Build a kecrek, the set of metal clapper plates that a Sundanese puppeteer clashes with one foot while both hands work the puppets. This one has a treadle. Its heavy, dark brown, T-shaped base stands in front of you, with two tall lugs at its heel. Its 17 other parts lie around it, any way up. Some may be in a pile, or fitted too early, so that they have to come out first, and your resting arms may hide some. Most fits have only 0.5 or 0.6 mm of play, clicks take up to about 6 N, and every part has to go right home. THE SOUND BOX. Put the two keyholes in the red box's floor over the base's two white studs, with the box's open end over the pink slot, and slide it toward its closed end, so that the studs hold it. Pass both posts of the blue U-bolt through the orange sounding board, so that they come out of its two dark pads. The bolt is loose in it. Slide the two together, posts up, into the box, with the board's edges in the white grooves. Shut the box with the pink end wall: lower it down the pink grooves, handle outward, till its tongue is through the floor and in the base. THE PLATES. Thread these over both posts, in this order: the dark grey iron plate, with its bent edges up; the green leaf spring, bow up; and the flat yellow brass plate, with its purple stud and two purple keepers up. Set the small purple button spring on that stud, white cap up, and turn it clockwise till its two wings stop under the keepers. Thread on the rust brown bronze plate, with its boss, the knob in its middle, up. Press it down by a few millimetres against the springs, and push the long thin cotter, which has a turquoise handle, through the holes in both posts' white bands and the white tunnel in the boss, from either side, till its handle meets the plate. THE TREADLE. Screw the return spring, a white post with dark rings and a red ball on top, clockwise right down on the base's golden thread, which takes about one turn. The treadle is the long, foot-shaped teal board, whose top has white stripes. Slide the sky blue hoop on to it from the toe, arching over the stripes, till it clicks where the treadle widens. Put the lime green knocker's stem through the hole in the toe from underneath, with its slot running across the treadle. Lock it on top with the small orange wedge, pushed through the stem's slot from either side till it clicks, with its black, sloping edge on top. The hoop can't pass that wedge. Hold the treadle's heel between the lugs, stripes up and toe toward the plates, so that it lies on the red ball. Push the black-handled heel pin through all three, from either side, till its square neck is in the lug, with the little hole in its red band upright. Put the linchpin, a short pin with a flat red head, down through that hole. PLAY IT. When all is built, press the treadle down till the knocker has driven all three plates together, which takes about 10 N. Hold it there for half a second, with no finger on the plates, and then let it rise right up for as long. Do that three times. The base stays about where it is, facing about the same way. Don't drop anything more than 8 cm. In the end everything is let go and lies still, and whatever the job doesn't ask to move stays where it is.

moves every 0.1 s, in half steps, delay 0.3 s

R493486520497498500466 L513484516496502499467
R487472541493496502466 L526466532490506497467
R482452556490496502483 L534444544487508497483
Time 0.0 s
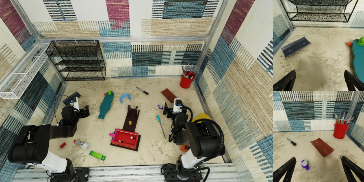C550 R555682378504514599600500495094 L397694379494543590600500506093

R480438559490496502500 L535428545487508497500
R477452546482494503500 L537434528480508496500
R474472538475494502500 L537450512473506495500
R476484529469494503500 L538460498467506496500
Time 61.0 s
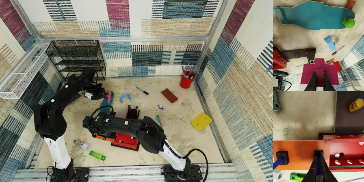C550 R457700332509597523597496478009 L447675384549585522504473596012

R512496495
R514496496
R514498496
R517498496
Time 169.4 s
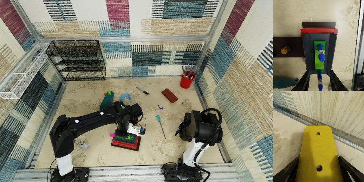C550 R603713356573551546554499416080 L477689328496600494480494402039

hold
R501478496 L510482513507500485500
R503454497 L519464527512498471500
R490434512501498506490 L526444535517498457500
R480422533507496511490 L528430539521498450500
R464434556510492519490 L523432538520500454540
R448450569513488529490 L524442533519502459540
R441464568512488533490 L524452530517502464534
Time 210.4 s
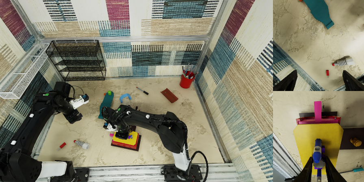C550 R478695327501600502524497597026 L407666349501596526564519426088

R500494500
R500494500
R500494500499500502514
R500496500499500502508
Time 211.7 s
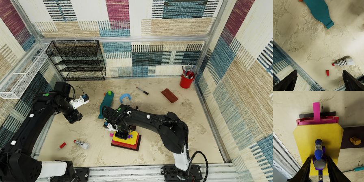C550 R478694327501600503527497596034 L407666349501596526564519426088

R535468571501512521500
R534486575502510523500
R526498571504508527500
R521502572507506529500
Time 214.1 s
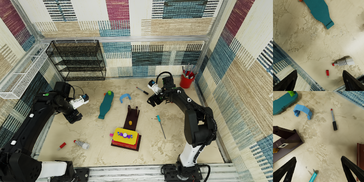C550 R522685389456578544573503569092 L407666349501596526564519426088

R566530549520510517500
R567530545523508514500
R566530542524506512500
R569532539525504511500
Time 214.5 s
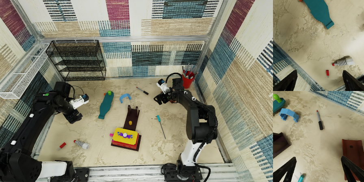C550 R536688397455571554580504560092 L407666349501596526564519426088

R570538535526502509500
R565540531526500506500
R556536526525500505500
R542528525523498504500
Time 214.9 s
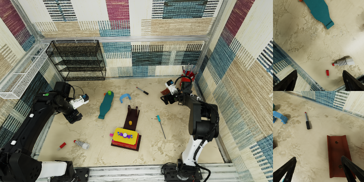C550 R549692402456563563584504555092 L407666349501596526564519426088

R518526528519496503500
R502526533516494503500
R492530532512496502500
R492526532510496501500
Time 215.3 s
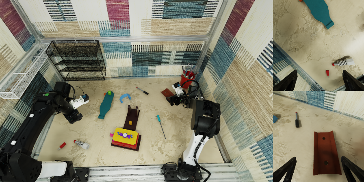C550 R559697404457557570586501552092 L407666349501596526564519426088

R492518532510498501500
R490514534509498502500
R492512535509498502500
R492512535509500502500
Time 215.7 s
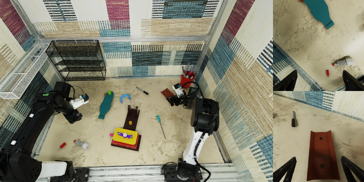C550 R560701407456554571585500552092 L407666349501596526564519426088

R493512530507500501500
R492512525
R495508522
R496506520
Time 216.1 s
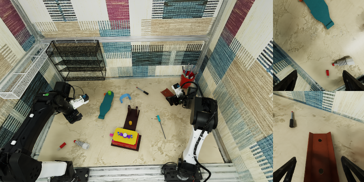C550 R560703409456553572585499553092 L407666349501596526564519426088

R497508519
R497508519
R497508519
R496508515
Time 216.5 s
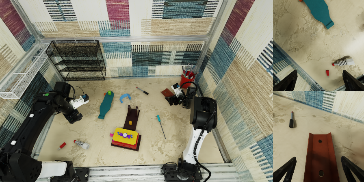C550 R559703410455553572585498553092 L407666349501596526564519426088

R498504509
R501500506
R503498503
hold
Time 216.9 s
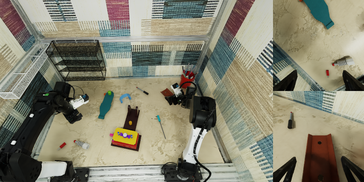C550 R559704412455552573585498553092 L407666349501596526564519426088

hold
hold
hold
R495510509
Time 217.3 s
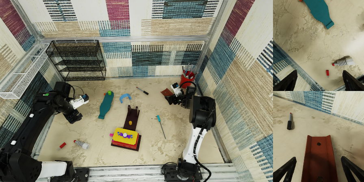C550 R559704412455551574585497553092 L407666349501596526564519426088

R490514518
R486518523
R485512518
R487508515
R490504515
R492504516
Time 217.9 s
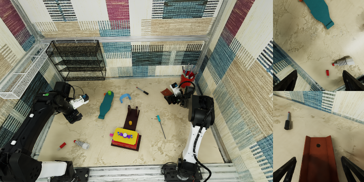C550 R557706415455552573585498553092 L407666349501596526564519426088

R490506515
R490506515
R491504511
R495500506
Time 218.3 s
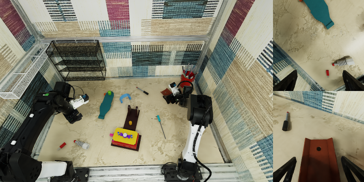C550 R556708417456551573585498553092 L407666349501596526564519426088

R497498503
hold
hold
R499498502502500501460
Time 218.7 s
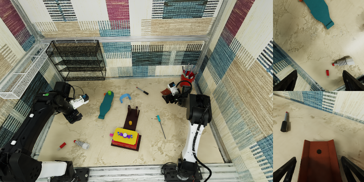C550 R555708418456552573585498553092 L407666349501596526564519426088

R499498502502500501460
R499500502500500500460
R499500502500498500460
R499500502500498500460
R497500500500498500460
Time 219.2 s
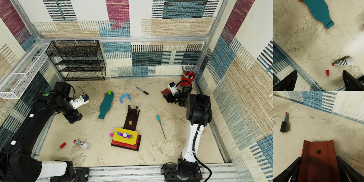C550 R555708418456551574585498553072 L407666349501596526564519426088

hold
hold
hold
hold
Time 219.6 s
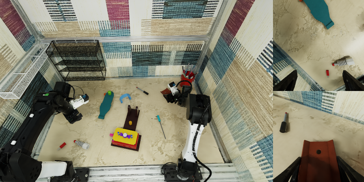C550 R555708419456551574585498553072 L407666349501596526564519426088

R497470497 L523492516512494495460
R497440497 L546484536526490488460
R497436497 L543484536526490488475
R481412497499500507490 L546484536528488485494
R468388504500500513490 L543486536527486483500
R457372508497502519490 L549484538528484479500
